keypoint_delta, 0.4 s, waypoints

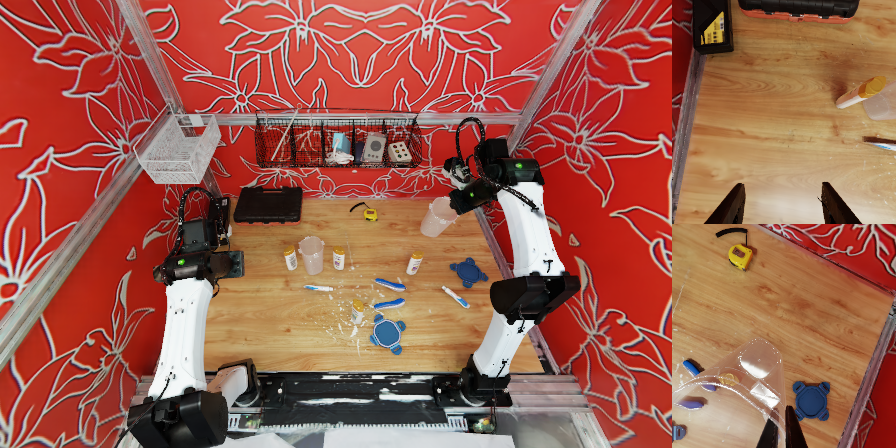R 344 568 553, -11 87 47, 91 -11 41, 7. L -289 644 400, -6 83 55, 100 1 10, 51. Camera 873, 0 76 65, 100 0 0

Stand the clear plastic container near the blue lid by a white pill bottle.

R416563539495512462481516462 L500500500505499501496500500
